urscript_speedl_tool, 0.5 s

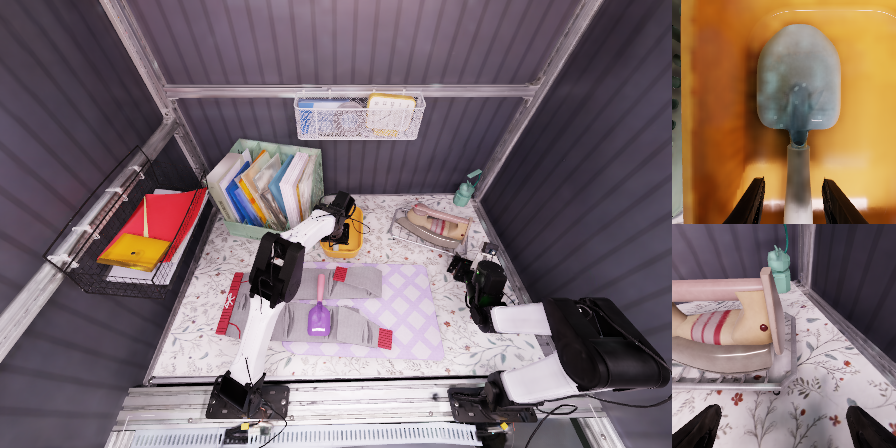R 434 705 418, 31 36 88, 94 5 -34, 87. L -8 759 548, 0 93 37, 100 3 -7, 40. Camera 798, 0 78 63, 100 0 0

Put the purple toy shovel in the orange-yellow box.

speedl(in_tool([0.000, 0.000, 0.000, 0.00, 0.00, 0.00]), a=5) # right
rq_move(0) # right
speedl(in_tool([-0.165, -0.026, -0.142, 0.01, 0.13, -0.06]), a=5) # left
rq_move(94) # left
